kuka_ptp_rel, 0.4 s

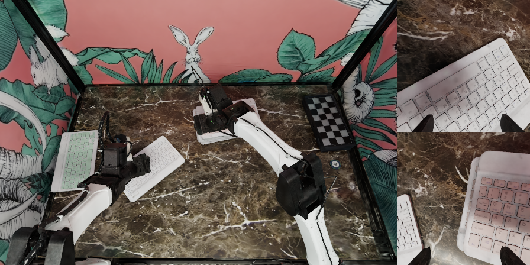R joints 33 136 122 -46 -8 16, 481 25 104, 35 37 -86, 35 -90 -25, 67. L joints -3 86 38 -4 4 -21, 354 260 61, 61 -13 -78, 16 -94 29, 66. Camera 38 31 865, 48 2 -88, 0 -100 -2

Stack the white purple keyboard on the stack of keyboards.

R: PTP_REL {A1 4.50, A2 2.53, A3 2.06, A4 0.97, A5 0.88, A6 1.12}
R: GRIP(66.5)
L: PTP_REL {A1 -0.51, A2 -3.36, A3 -2.17, A4 -3.00, A5 -5.75, A6 -9.42}
